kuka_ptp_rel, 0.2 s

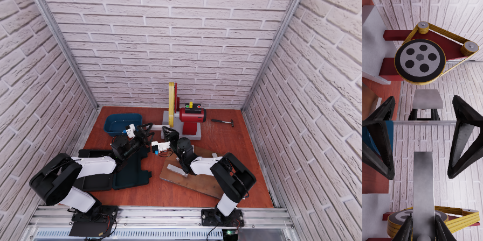R joints 42 94 39 57 6 -90, 365 -4 217, 81 58 0, 0 0 100, 27. L joints -31 87 31 56 5 -89, 365 67 215, 81 -59 0, 0 0 100, 76. Camera -132 -80 887, 65 -1 -76, 2 -100 3

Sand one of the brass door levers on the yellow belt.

R: GRIP(0.0)
L: PTP_REL {A1 -0.03, A2 -0.23, A3 0.14, A4 -0.69, A5 -0.04, A6 0.12}
L: GRIP(70.5)
